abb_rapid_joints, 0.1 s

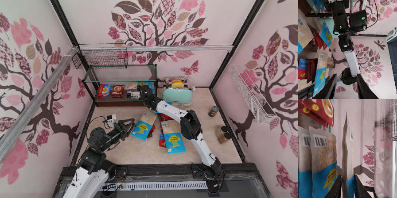R joints 45 137 120 1 20 -79, 532 132 229, 89 39 -24, 26 0 96, 24. L joints -23 25 35 -16 24 -88, 190 150 310, 68 -73 -8, 6 -6 100, 36. Camera -123 61 883, 64 0 -77, -2 -100 -1
T_ROB_R: MoveAbsJ [44.6,136.5,120.0,1.4,20.0,-78.6], vmax, fine, tool0;
T_ROB_R: g_MoveTo 24.0;
T_ROB_L: MoveAbsJ [-22.8,24.7,35.2,-15.9,24.1,-88.2], vmax, fine, tool0;
T_ROB_L: g_MoveTo 35.9;

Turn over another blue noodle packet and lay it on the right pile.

T_ROB_R: MoveAbsJ [43.0,140.2,124.4,-1.5,17.2,-80.1], vmax, fine, tool0;
T_ROB_R: g_MoveTo 21.8;
T_ROB_L: g_MoveTo 36.3;
